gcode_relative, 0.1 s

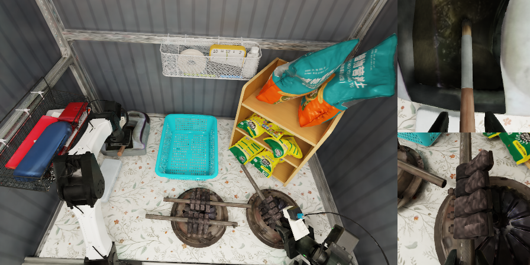R 151 -268 125, 65 39 -65, 46 -89 -6, 16. L 475 386 108, 28 14 -95, 11 -99 -12, 35. Camera -47 17 871, 62 2 -78, 6 -100 2

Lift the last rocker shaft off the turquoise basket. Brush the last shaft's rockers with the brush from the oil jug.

T1 G91 G1 X0.3 Y-0.3 Z0.0 A0.1 B-0.1 C-0.1 S0.0
T2 G91 G1 X0.8 Y0.2 Z0.6 A0.0 B0.0 C0.0 S36.0
